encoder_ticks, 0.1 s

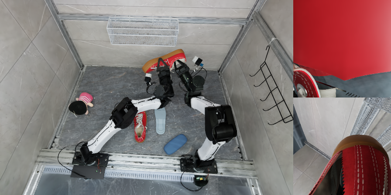R joints 12 99 55 67 -21 73, 470 -147 354, 76 53 37, 53 -17 -83, 0. L joints -52 147 117 78 -59 -64, 480 -72 320, 89 26 38, -43 18 88, 86. Camera -174 -27 938, 56 3 -83, 6 -100 0
2179,3171,2673,2814,1805,2878,0,1458,3720,3381,2930,1376,1325,86

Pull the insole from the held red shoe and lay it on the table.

2179,3174,2665,2866,1798,2893,0,1466,3717,3386,2927,1368,1333,45
